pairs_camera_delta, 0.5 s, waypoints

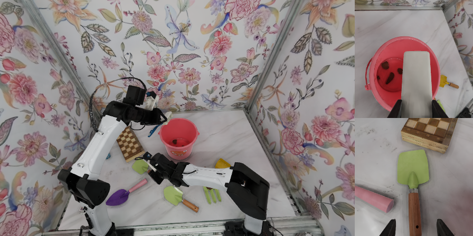R -119 267 756, -55 21 81, 57 -61 55, 47. L -72 8 696, 59 15 80, 81 -10 -58, 33. Camera 822, -3 -68 -73

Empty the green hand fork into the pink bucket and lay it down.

R: position x=+204 y=+16 z=-58 rotation rx=-15.4 ry=+31.1 rz=+11.6 grip=-4 | L: position x=+0 y=+0 z=+0 rotation rx=+0.0 ry=-0.1 rz=+0.0 grip=-33
